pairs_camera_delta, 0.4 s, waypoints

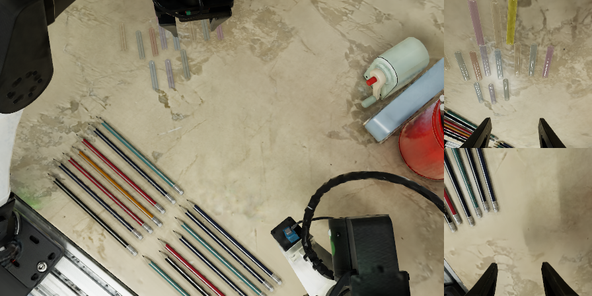R 137 187 637, -1 14 99, 78 -61 9, 50. L -41 -178 729, -2 35 94, 98 -16 8, 49. Camera 756, 0 -23 -97

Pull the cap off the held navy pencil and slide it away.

R: position x=+1 y=+4 z=-6 rotation rx=+0.4 ry=+0.1 rz=+0.7 grip=+1 | L: position x=-1 y=-3 z=-11 rotation rx=+1.3 ry=+1.8 rz=-0.2 grip=+1
